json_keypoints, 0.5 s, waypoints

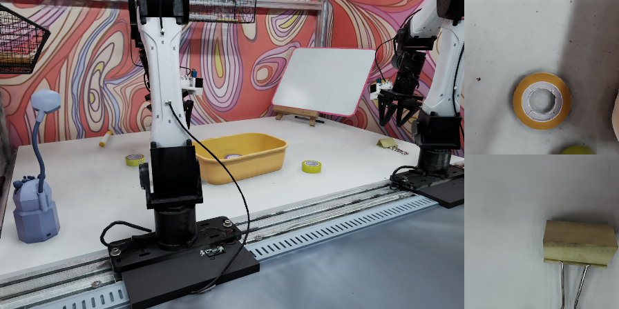R 213 -417 83, 12 10 -99, -13 -98 -12, 57. L 391 173 104, 10 -30 -95, -94 -33 1, 68. Camera -461 437 320, 85 -42 -32, -45 -89 0
{"right": {"points": [198.2, -429.4, 200.9, 218.0, -378.8, 87.2, 208.2, -455.0, 77.9]}, "left": {"points": [379.8, 208.9, 217.4, 350.0, 157.9, 104.0, 432.9, 187.4, 103.1]}}

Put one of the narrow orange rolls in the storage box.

{"right": {"points": [198.3, -429.5, 200.9, 217.8, -379.3, 87.1, 208.4, -454.4, 77.9]}, "left": {"points": [387.5, 192.4, 150.0, 356.6, 140.0, 37.7, 438.5, 169.8, 35.1]}}
